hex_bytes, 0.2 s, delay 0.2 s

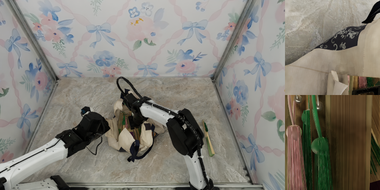R -28 834 457, -10 99 12, 95 6 29, 50. L -182 730 415, 23 65 73, 78 -57 26, 2. Camera 876, 0 77 63, 100 0 0

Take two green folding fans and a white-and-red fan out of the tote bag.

8197EC77080180A7FCE6F800800800801807804FFF
